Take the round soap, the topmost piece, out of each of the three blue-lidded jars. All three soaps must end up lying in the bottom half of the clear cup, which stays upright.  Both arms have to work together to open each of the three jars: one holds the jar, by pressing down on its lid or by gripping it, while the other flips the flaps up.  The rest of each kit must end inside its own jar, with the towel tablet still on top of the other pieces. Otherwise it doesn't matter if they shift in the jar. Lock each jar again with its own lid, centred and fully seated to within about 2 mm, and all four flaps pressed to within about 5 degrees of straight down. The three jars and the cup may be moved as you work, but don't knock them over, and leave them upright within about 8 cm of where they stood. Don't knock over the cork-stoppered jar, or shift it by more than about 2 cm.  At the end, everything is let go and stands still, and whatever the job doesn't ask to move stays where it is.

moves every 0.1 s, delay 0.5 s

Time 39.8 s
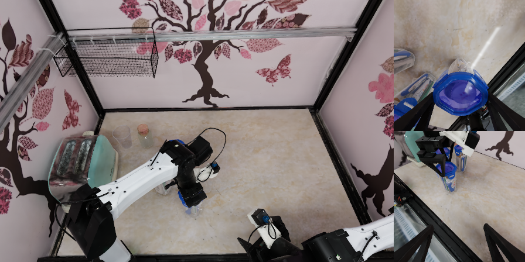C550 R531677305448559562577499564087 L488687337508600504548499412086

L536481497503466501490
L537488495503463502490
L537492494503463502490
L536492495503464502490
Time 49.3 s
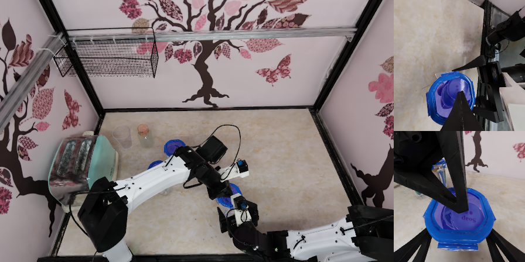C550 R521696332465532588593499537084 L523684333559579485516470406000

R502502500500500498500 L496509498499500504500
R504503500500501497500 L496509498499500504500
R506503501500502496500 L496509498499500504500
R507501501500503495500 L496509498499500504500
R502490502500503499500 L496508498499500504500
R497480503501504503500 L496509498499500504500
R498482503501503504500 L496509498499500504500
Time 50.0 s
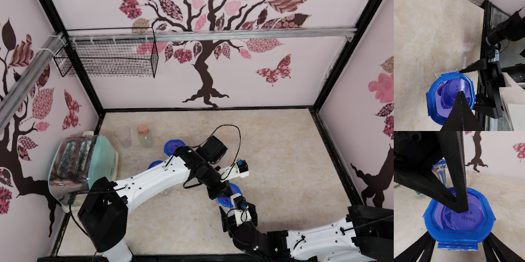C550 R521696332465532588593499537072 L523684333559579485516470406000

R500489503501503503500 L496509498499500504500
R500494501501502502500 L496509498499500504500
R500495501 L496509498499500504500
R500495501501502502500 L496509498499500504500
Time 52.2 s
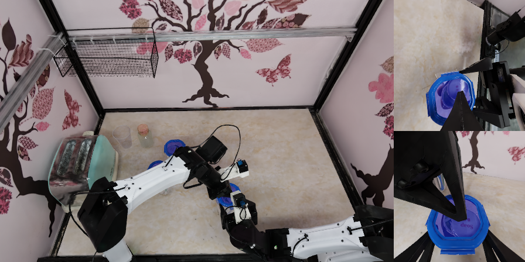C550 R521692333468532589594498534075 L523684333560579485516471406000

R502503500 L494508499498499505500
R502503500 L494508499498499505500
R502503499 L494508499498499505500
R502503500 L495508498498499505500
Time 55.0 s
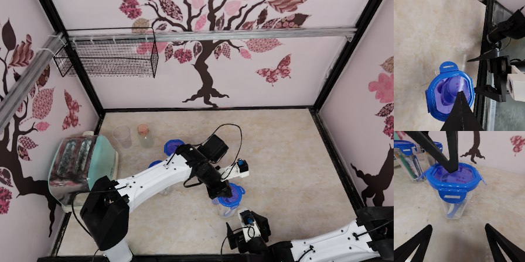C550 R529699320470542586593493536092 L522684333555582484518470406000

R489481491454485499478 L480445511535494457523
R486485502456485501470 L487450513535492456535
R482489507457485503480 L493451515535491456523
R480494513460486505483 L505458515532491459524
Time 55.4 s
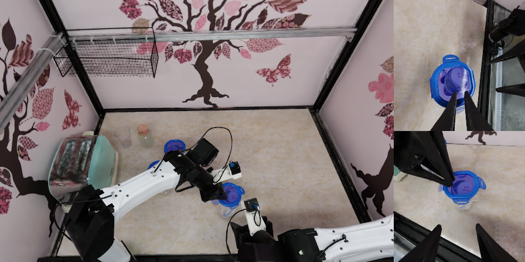C550 R527685314464565567592514536054 L514683332562578494519478404021

R478496516463487507494 L514462515529491461512
R479501520470490507500 L525486505517496474506
R481505523475494506500 L531508493507500484500
R487502510484494505500 L528494496507502486500
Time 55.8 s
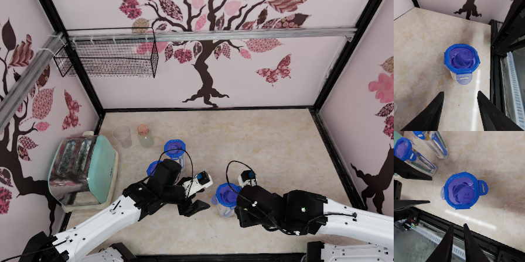C550 R525678321463586535592530524012 L500686331578559519528494404064

R490496498491494505500 L522471506510501484500
R494490489496493505500 L520446517515500481500
R494488490497494505500 L519445516514501482500
R494488492498495505500 L517451512512501484500
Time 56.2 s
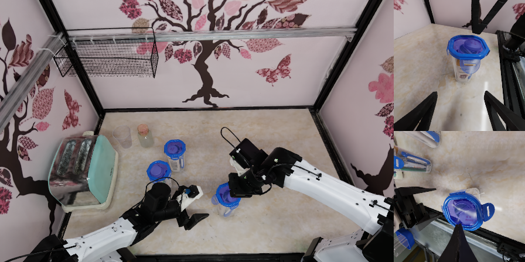C550 R521680334462592505592537512000 L500698329584546531536497407082

R494488492499495505500 L516453511511502485500
R495491494499496504500 L515457510511502486500
R497494495500497503500 L512466508509502489500
R498495497 L508479503505502493500
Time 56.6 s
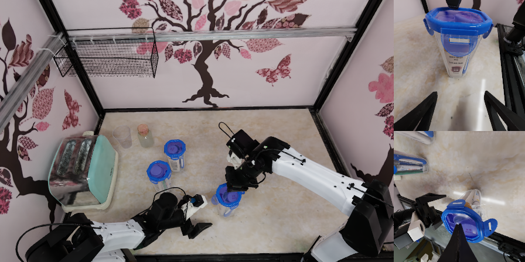C550 R520683337462592496592539508000 L502706326583547529536495407082

R499496498 L504490500502502496500
R500498499 L502496499
hold
hold
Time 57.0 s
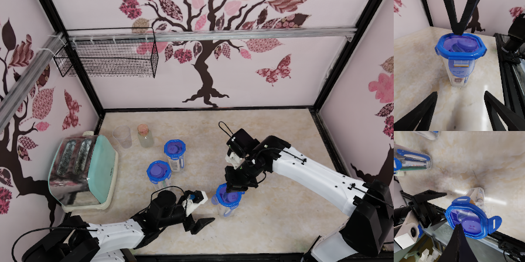C550 R518681336459591493590542511000 L504698329587538532536498407082

L499503500
L499503500
L499503500
L500503499
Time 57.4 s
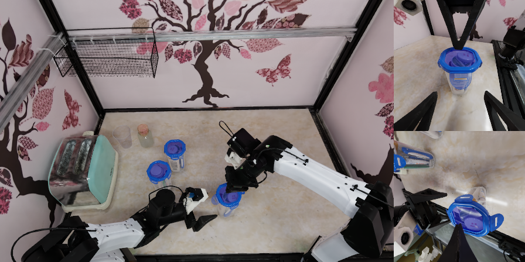C550 R518680336457590493589543512000 L506694330589532532534500406082

L500503499
L500503500
L500503500
L500503500
L500502500
L500502500
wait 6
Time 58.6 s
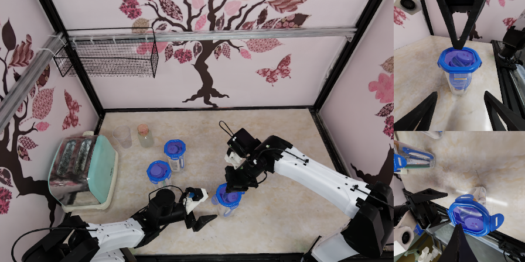C550 R518680336457590493589543512000 L506694330589532532534499406082

R498502501 L500499500501501500500
R495504502501501500500 L501499500501503500500
R494507501 L501498503501503500500
R495509501 L501498505
R497510501 L502497506502501499500
R498510501 L504498505
R500510500 L508498505
R501510500500501500500 L512495507503500498500
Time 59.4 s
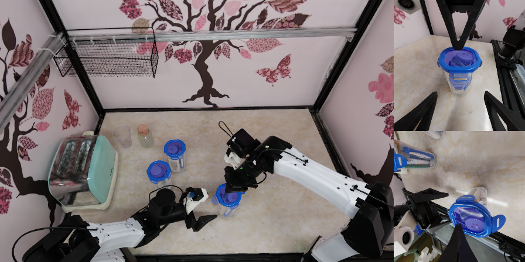C550 R517681335457590493589544513000 L506694330589532531533499406082

R504509499 L517494508503500498500
R508512497498501499500 L520494508503500498500
R507512497497501498500 L523497506502500498500
R507512497496501496500 L525499505502501499500
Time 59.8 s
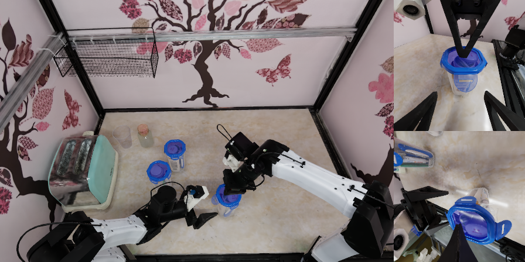C550 R517684335457590493589544513000 L507695332589533531534498406082

R507512497496501496500 L517499503
R507512497496501496500 L509496504
R507512497495501496500 L502494503502499498500
R506512496495501495500 L501495502
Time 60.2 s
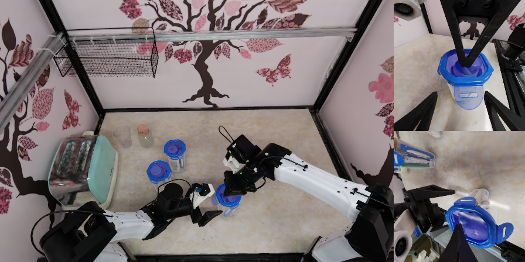C550 R517684334455589495588546514000 L512696334589534530533499405082

R506512496495501495500 L501495501
R506511497496501496500 L501496501
R505511497496501496500 L500496501
R505510497496500496500 L500497501
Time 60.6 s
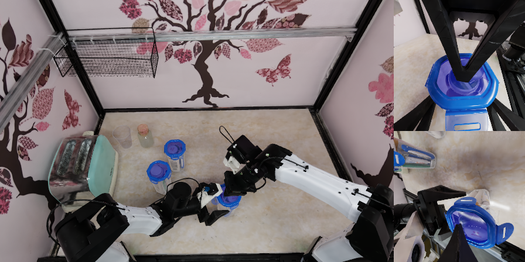C550 R517684334454589496588546515000 L517697334589535529531499405082

R505510497497500496500 L500498500
R505510497497500495500
R505510497497500495500
R505510497497500495500
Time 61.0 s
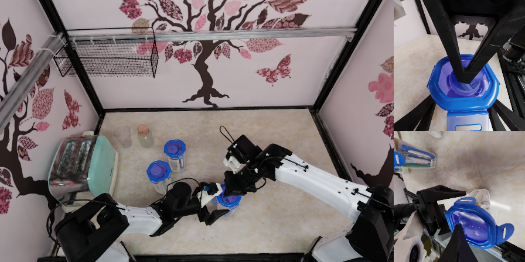C550 R516684334453588495587547514000 L517696335589534530532500405082

R505510497497500495500
R505510497497500495500
R505510497497500495500
R505510497497500495500
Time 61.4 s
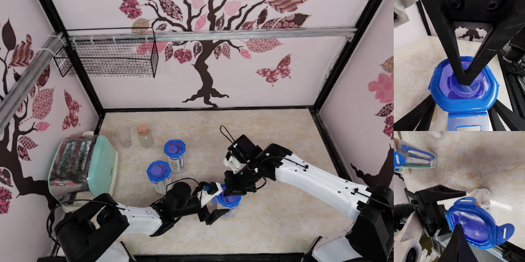C550 R516684334453588495587547514000 L517695335590533530532500405082

R505510497497500495500 L501500498500497500500
R505510497497500495500 L502500497500494500500
R505510497497500495500 L501500498500495500500
R505510497497500495500 L498500501500496499500
R505510497497500495500 L496501503500497500500
R505510497497500495500 L496502501
R505510497497500495500 L496502501
R505510497497500495500 L497502500
R505510497497500495500 L498501500
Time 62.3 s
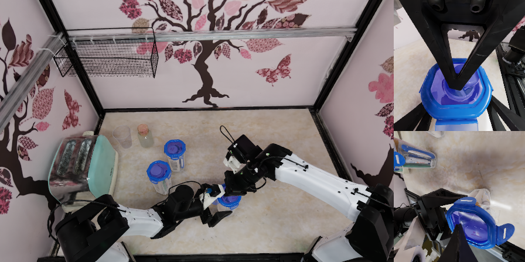C550 R516684334453588495587547514000 L519695333589533531533500406082

R505510497497500495500
R505510497497500495500
R505510497497500495500
R505510497497500495500
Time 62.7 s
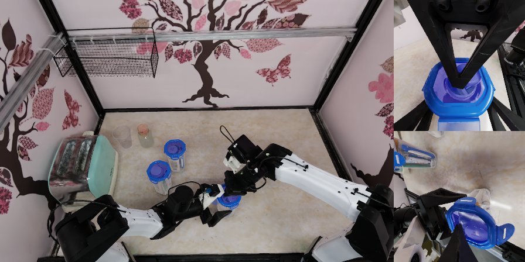C550 R516684334453588495587547514000 L518695334589533533535500406082

R505510497497500495500
R505510497497500495500
R505510497497500495500 L500500500500500500489
R505510497497500495500 L500500500500500500489
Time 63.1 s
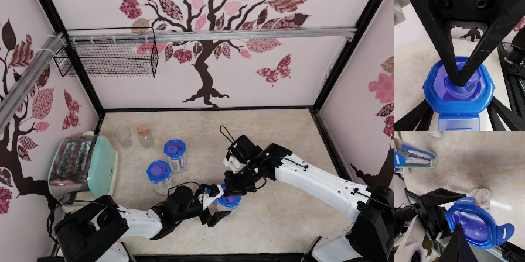C550 R516684334453588495587547514000 L518696334588533533535500406082

R505510497497500495500 L500500500500500500493
R505510497497500495500
R505510497497500495500
R505510497497500495500
R505510497497500495500 L499502499
R505510497497500495500 L499504499499500501500
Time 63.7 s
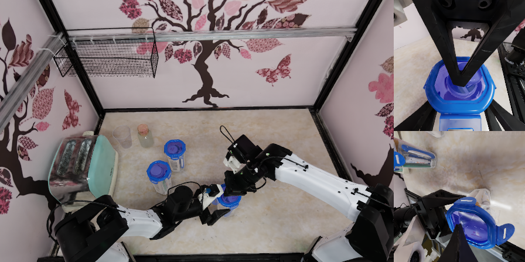C550 R516684334453588495587547514000 L518696334588533534536500407072

R505510497497500495500 L498505498498500503500
R505510497497500495500 L498505498497500504500
R505510497497500495500 L500494499498500502500
R505510497497500495500 L502483501501500499500
R505510497497500495500 L503484502
R505510497498500495500 L505488502
R505510497498500495500 L505496502
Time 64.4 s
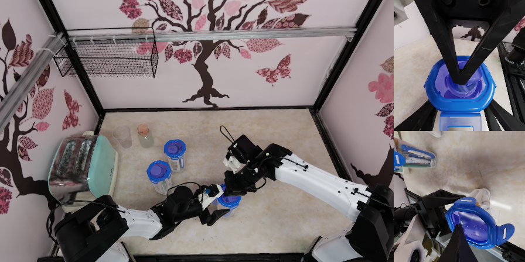C550 R516684334453588495587547514000 L517696334588533534536500407071

R506510498498500495500 L504500501
R506510498498501495500 L504499501
R506510498498501495500 L504499501
R505510497498500495500 L503499501
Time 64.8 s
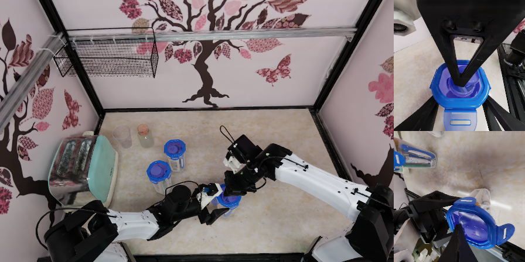C550 R516684334453588494587547514000 L517692333588532535536501407071

R506510498497500495500 L503499500
R506510498497500495500 L502499500
R505510497498500495500
R505510497498500495500
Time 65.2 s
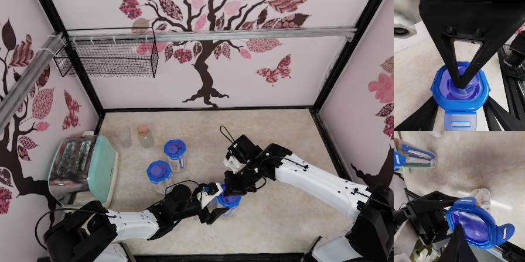C550 R516684334453588494587547514000 L517692334588532535536500407071

R505510497498500495500
R506510498498501495500
R506510498498501495500 L501501501
R506510498498501495500 L501502501
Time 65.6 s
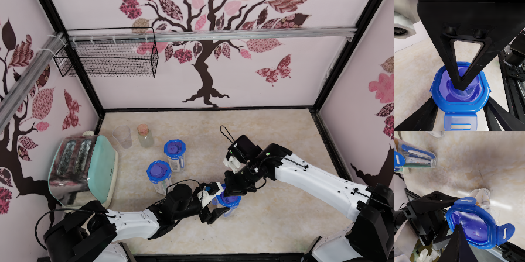C550 R516684334453588494587547514000 L517692334588533534536500407071

R506510498498500495500 L501502501
R506510498498501495500
R506510498498500495500 L500502500500500500520
R506510498498500495500 L500502500500500500520
R505510497498500495500 L499501500500500500514
R505510497498500495500
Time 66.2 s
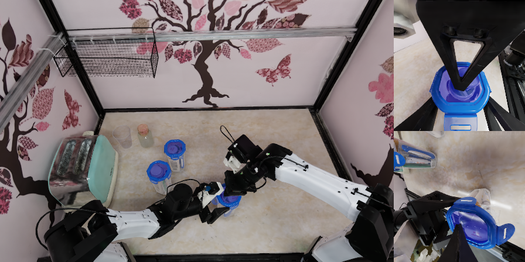C550 R517684335453588494587547513000 L518692334588533534536500407071

R505510497498500495500
R506510498498501495500
R506510498498501495500 L499501498
R506510498498501495500 L499501498
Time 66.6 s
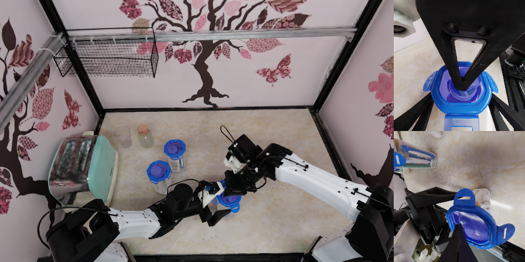C550 R517684335453588494587547513000 L518692334588533535537500407090

R506510498498501495500 L499501498
R506510498498501495500 L499501499
R506510498498501495500 L499502499
R506510498498501495500 L499501498
R506510498498501495500 L499501498
R506510498498501495500 L499501499
R506510498498501495500 L499501499
R506510498498501495500 L499501499
R506510498498501495500
R506510498498501495500
R506510498498501495500
R506510498498501495500
R506510498498501495500
R506510498498500495500
R506510498498500495500 L500504500
R506510498498500495500 L500506500500500499500
R506510498498500495500 L499510498500501500500
R505510497498500495500 L499513497499501501500
R510512493496500493500 L492515493497502503500
R514513489494501491500 L485515489496503504500
R513502490494501491500 L466526482492501510500
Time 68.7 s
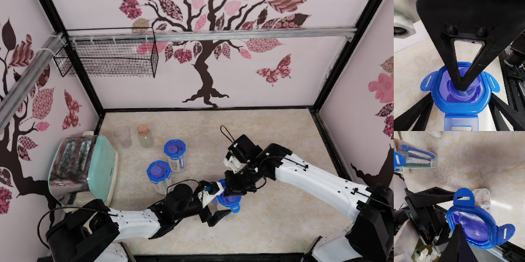C550 R516684334453588494587548513000 L518692334588532534536500407091

R511491490494501491500 L449534479489498515500
R510480495498497491500 L448530477488497519500
R507470501504494493500 L455525475488497522500
R502467505512485496514 L465512473489499525489
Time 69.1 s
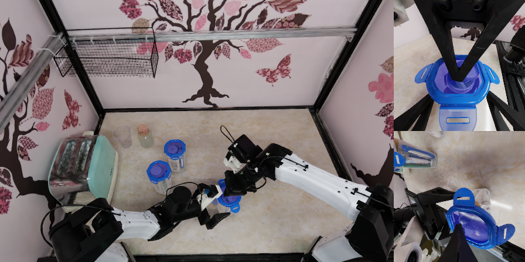C550 R516684334453588494587548513000 L516696332588535532535499406091

R497465508518478498508 L468507472489498528489
R496472507520470497528 L472497472489498530483
R496477507522466496521 L471494471489497532489
R497480508523463495538 L468493470488497534483
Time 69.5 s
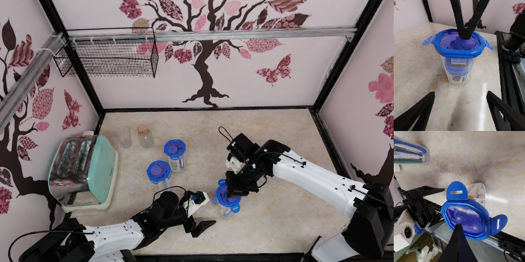C550 R520684333461591489591540511000 L503700326584544532537496407091

R497481508523461494525 L466492469488496535489
R494482508522461495538 L466490469489496534484
R493484508521461495526 L467489469490496534489
R491487507518463497526 L470487471491496532491
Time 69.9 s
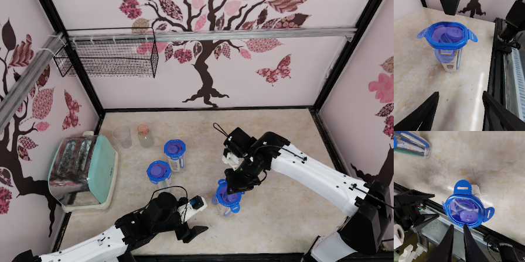C550 R521678334470595492589531533024 L498695318575560527536497407073

R489489507516465498513 L474485473492497530500
R490494507511472499507 L484483480495498524500
R491498506508479500500 L492483484497499518500
R491495505506487502500 L492490493499498513500
